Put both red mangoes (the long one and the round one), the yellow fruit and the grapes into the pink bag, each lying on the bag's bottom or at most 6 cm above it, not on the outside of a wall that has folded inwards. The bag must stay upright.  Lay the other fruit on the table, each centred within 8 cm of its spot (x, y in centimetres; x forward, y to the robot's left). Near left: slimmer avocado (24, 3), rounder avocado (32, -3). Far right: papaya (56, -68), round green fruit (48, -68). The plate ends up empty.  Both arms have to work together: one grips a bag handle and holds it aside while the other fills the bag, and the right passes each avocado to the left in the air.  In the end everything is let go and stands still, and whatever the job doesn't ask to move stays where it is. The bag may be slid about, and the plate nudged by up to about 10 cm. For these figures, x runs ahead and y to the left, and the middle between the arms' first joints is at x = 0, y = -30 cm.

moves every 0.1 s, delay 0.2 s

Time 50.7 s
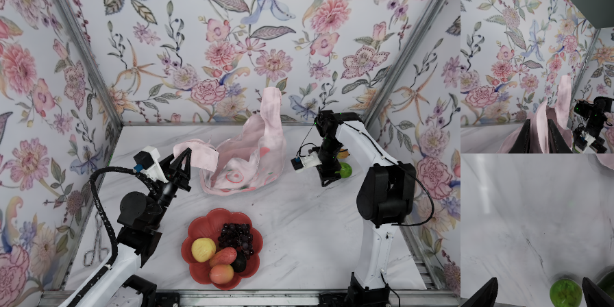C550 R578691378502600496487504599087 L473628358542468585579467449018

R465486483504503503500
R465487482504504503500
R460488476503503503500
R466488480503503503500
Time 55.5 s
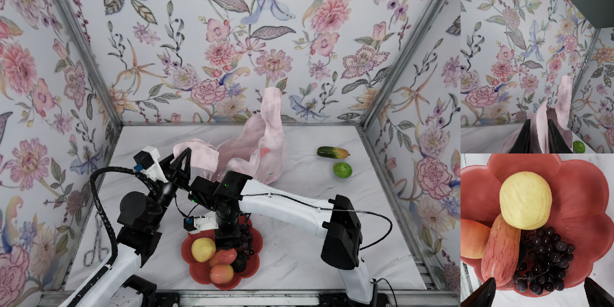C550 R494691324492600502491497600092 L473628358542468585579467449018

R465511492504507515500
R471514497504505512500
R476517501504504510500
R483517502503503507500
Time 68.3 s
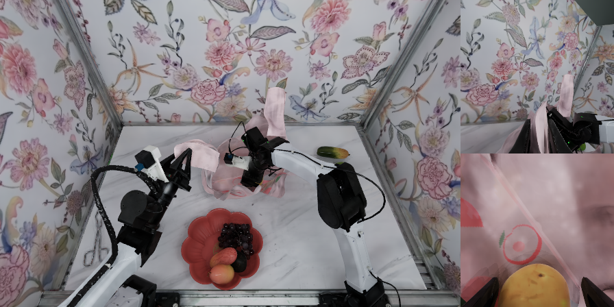C550 R518706389478594526527481594085 L473629359542470585579467449017

R497424484508490499500
R494420481510489497500
R494425478511487494500 L502502500
R497432477511486491500 L502502500
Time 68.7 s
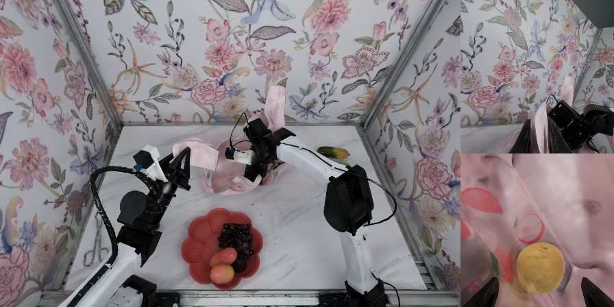C550 R518687386477593528521477595085 L472628359541468586580467450017

R499438484513484490500 L502502500
R500440490516482490500 L502502500
R500444494518480491500 L502502500
R500447495519479492500 L501502500
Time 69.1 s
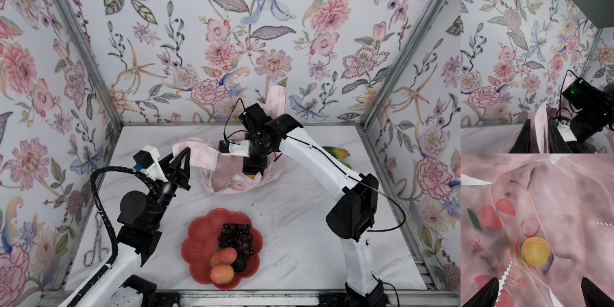C550 R515667380477591535505465594085 L472628359541468586580467450017

R501448494520479493500 L501502501
R501444493522479495500
R507440481519483498500
R512439470515487501500
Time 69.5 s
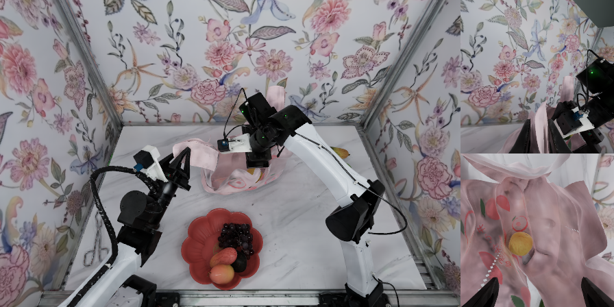C550 R515655378476587543483453587085 L472628359541469586580467450017

R519452463509492501500
R524469462504495499500
R525486463500497497500
R523501465496499495500
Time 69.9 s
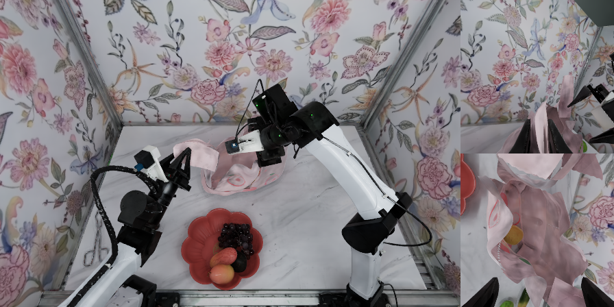C550 R521638368470582548475444579085 L472629359542469586580467450017

R522508465494500495500
R522510464494501495500
R517506473496502497500
R505506471495506500500
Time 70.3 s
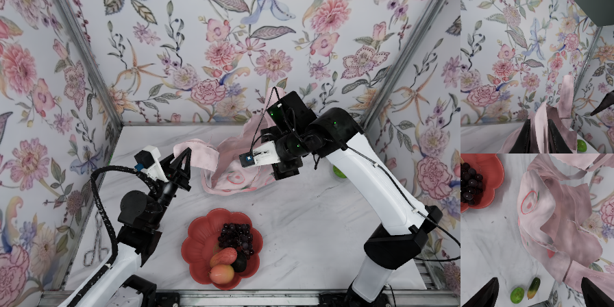C550 R529641356475587541470452583085 L472629359542469586580467449017

R495510469493510503500
R491514468491512503500
R486515470490515504500
R481514472490518506500
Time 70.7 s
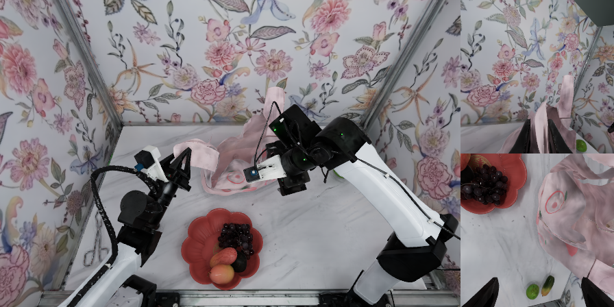C550 R529644345477591534473460588085 L472629359542469586580467449017

R481512476491517506500
R479514475490518506500
R476515474488520507500
R477515477489517506500
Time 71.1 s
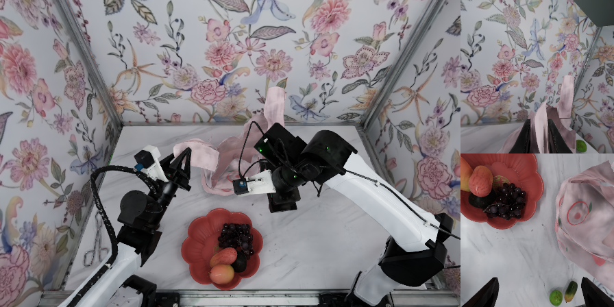C550 R524648336478594528486469594085 L472628359542469586580467449017

R475518475487517505500
R473521474485518504500
R475520477487516503500
R473523475486517503500
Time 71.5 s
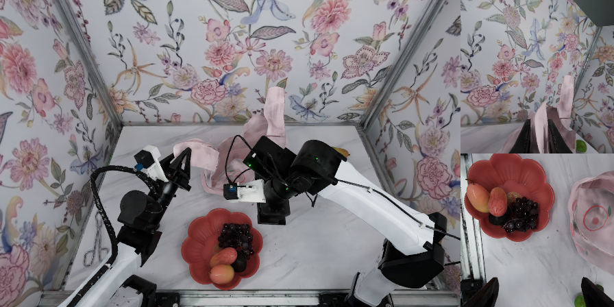C550 R518651327477595520502480598085 L472628359542469586580467449017

R472524474485518503500
R474521478487516503500
R471527483486517502500
R469532487486518501500
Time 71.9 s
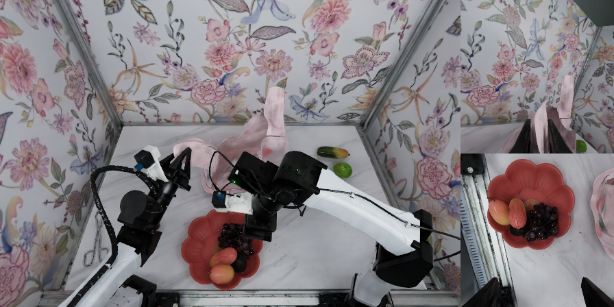C550 R512657318479597509516494599085 L472628359542469586580467449017

R472528490488515501500
R472534494488514499494
R473536498487514498494
R476534500488513498492
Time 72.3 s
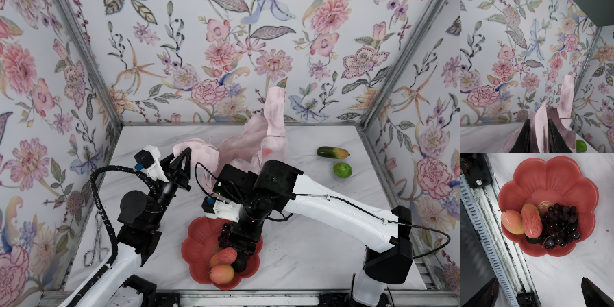C550 R506665315482598499530506595084 L472628359542469586580467449017

R478534502489512497489
R481529503490511498491
R483526505492510499500
R484523506493509499500
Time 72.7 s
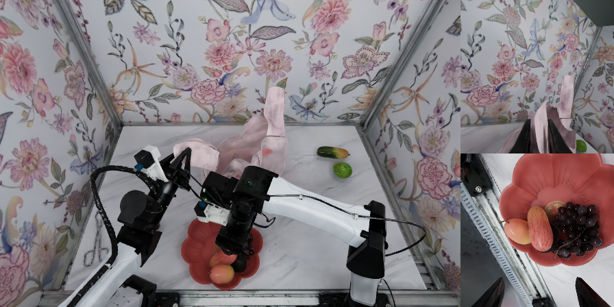C550 R501675314487599489541516590070 L472628359542469586580467449017

R485519506495507500500
R487513505496505501500
R488510506497504502500
R488508506498504502500
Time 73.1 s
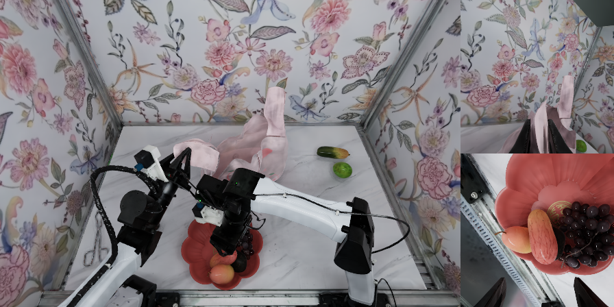C550 R499681314489598483547520586070 L472628359542469586580467449017

R488510506498504501500
R487512506498504501500
R488513506497504500500
R489511506498504501500
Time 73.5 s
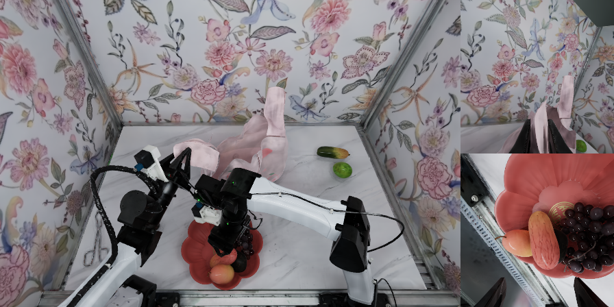C550 R498683314489597480549522584070 L472628359542469586580467449017

R491508506499503501500
R492505505
R493505505
R493505505
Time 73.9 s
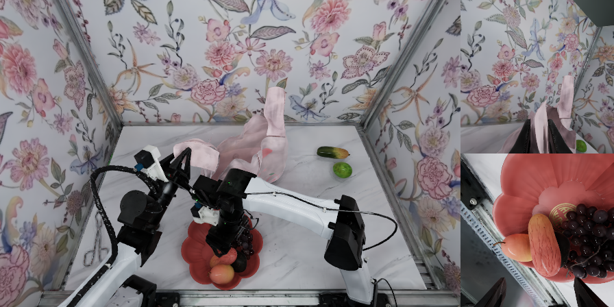C550 R497684315490597478551524583070 L472628359542469586580467449017

R494505505
R494505504
R495503503
R497500502
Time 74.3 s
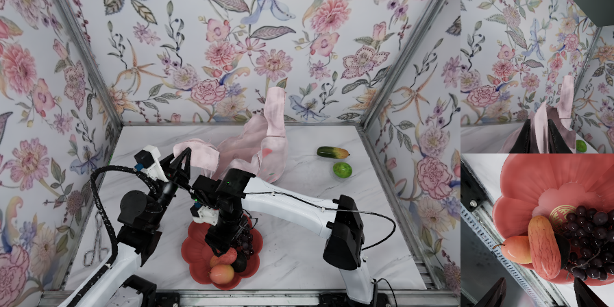C550 R496685315489597478552524582070 L472628359542469586580467449017

R498499501
hold
hold
hold
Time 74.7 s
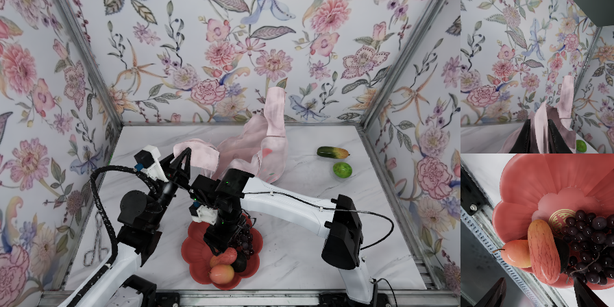C550 R495686316488597479552524582070 L472628359542469586580467449017

hold
R500505500497500501494
R499510500494500502494
R498521499488499503493
R498532498483498503500
R497539493481496503495
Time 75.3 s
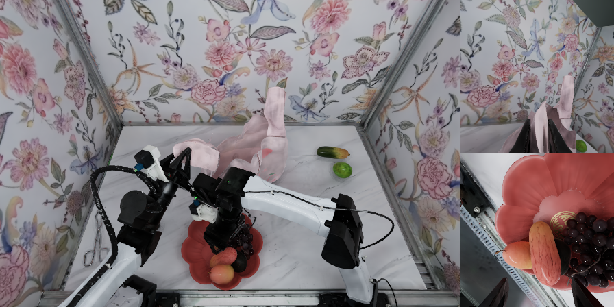C550 R494686317485596475553529580063 L472628359542469586580467449017

R495538490483496504500
R495527488488495505500
R494520487492496505500
R495516487496496504500
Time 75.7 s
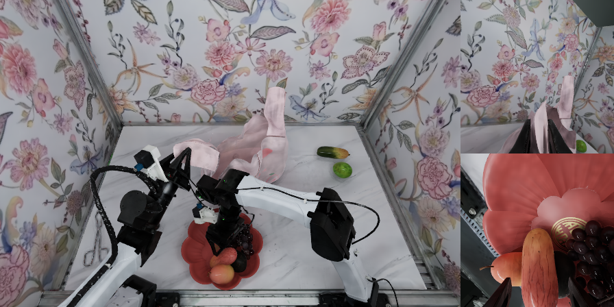C550 R494698316484590460553542574059 L472628359542469585580467449017

R496516488497497503500
R498515489498497501500
R498513490498498501500
R499513489
